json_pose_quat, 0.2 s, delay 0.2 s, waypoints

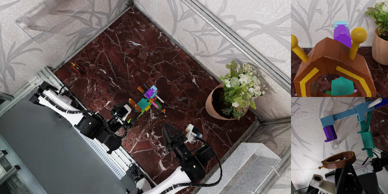R 269 -182 356, 19 97 -14, -27 -9 -96, 46. L 235 -20 331, 97 -1 -22, -1 -100 0, 67. Camera 179 -152 1166, 15 15 -98, 71 -70 0
{"right": {"position": [0.269, -0.182, 0.356], "rotation": [0.655, -0.738, 0.164, 0.019], "gripper": 0.046}, "left": {"position": [0.235, -0.020, 0.331], "rotation": [0.002, 0.782, -0.006, 0.623], "gripper": 0.067}}

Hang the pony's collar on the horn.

{"right": {"position": [0.269, -0.182, 0.357], "rotation": [0.657, -0.735, 0.165, 0.022]}, "left": {"position": [0.240, -0.026, 0.331], "rotation": [-0.007, 0.772, 0.007, 0.635], "gripper": 0.026}}
